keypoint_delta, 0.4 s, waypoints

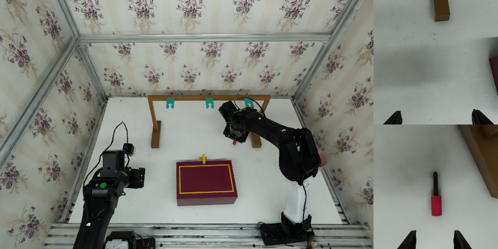R 233 811 552, 19 93 31, 88 -2 -47, 38. L -206 728 329, 8 82 57, 99 -3 -11, 70. Camera 891, 0 79 61, 100 0 0

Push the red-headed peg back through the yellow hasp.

R500500500504500498496500502 L497489492486493523476488506
